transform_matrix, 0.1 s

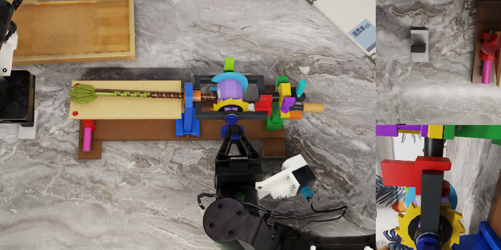R 256 -95 114, 98 2 -18, -17 -5 -98, 29. L 277 236 171, 20 -2 -98, 1 -100 2, 43. Camera -4 -6 834, 36 -2 -93, 1 -100 3
right matrix: 0.031 -0.175 0.984 0.256 -0.998 -0.055 0.022 -0.095 0.050 -0.983 -0.176 0.114; gripper: 0.029
left matrix: 0.979 0.012 0.202 0.277 0.015 -1.000 -0.016 0.236 0.202 0.019 -0.979 0.171; gripper: 0.043

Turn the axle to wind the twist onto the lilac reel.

right matrix: 0.029 -0.160 0.987 0.259 -0.999 -0.025 0.026 -0.090 0.020 -0.987 -0.161 0.122; gripper: 0.028
left matrix: 0.975 0.022 0.223 0.268 0.024 -1.000 -0.004 0.235 0.223 0.009 -0.975 0.196; gripper: 0.044
